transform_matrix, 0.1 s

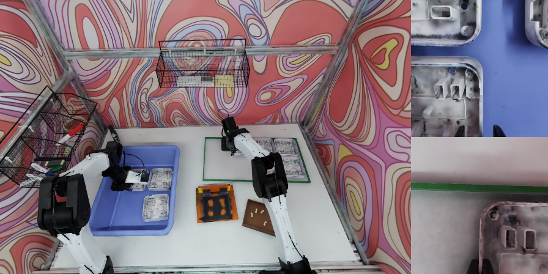R 585 -159 23, 50 -2 -87, -5 -100 0, 2. L 354 302 47, 6 -13 -99, -100 1 -6, 23. Camera -100 -44 873, 66 1 -75, -1 -100 -3
right matrix: 0.867 -0.047 0.497 0.585 -0.040 -0.999 -0.024 -0.159 0.498 0.001 -0.867 0.023; gripper: 0.002
left matrix: -0.019 -0.998 0.060 0.354 -0.991 0.011 -0.131 0.302 0.130 -0.062 -0.990 0.047; gripper: 0.023

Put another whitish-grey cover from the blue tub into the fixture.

right matrix: 0.883 -0.039 0.467 0.579 -0.028 -0.999 -0.030 -0.159 0.468 0.013 -0.884 0.006; gripper: 0.000
left matrix: -0.018 -1.000 -0.003 0.348 -0.990 0.018 -0.140 0.302 0.140 0.000 -0.990 0.022; gripper: 0.020
